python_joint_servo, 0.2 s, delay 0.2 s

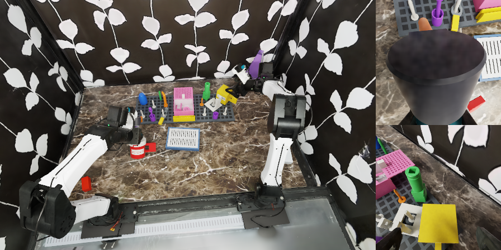R joints -12 121 93 -18 -47 -39, 546 -280 142, 59 63 -51, 73 -68 0, 84. L joints -19 70 51 -40 2 -7, 289 197 143, 47 -22 -86, -25 -96 11, 40. Camera -160 3 880, 55 -4 -84, -9 -100 -1
right.servo_j([-0.214, 2.111, 1.620, -0.321, -0.819, -0.674])
right.gripper.move(0.084)
left.servo_j([-0.325, 1.222, 0.895, -0.695, 0.043, -0.115])
left.gripper.move(0.040)

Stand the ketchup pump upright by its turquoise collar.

left.servo_j([-0.265, 1.088, 0.531, -0.070, 0.084, 0.067])
left.gripper.move(0.000)
